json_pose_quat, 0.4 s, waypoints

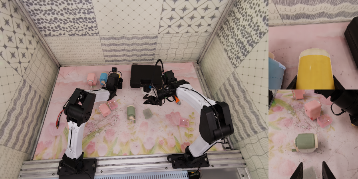R 307 -80 160, 0 80 -60, 100 -2 -2, 30. L 547 101 55, 84 -9 -53, -10 -100 1, 47. Camera -100 9 906, 55 -3 -84, -5 -100 0
{"right": {"position": [0.307, -0.080, 0.160], "rotation": [0.319, -0.642, -0.624, -0.313], "gripper": 0.030}, "left": {"position": [0.547, 0.101, 0.055], "rotation": [0.028, 0.873, -0.041, 0.485], "gripper": 0.047}}

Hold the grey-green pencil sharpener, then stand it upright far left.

{"right": {"position": [0.299, -0.084, 0.153], "rotation": [0.272, -0.716, -0.543, -0.345], "gripper": 0.042}, "left": {"position": [0.548, 0.108, 0.044], "rotation": [0.007, 0.876, -0.024, 0.481], "gripper": 0.072}}
